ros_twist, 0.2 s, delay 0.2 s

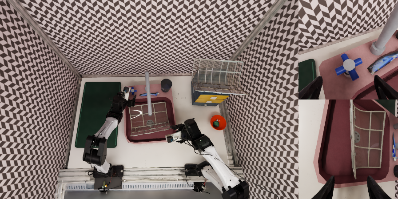R 238 -120 158, 31 58 -75, 86 16 48, 50. L 505 163 136, 82 -34 -47, -39 -92 0, 83. Camera 89 27 1150, 35 0 -94, -1 -100 0

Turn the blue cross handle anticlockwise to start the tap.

right_twist: {linear: {x: 0.009, y: 0.021, z: -0.015}, angular: {x: 0.02, y: 0.01, z: 0.05}}
right_gripper: {position: 0.051}
left_twist: {linear: {x: 0.000, y: 0.000, z: 0.000}, angular: {x: 0.00, y: 0.00, z: 0.00}}
left_gripper: {position: 0.082}
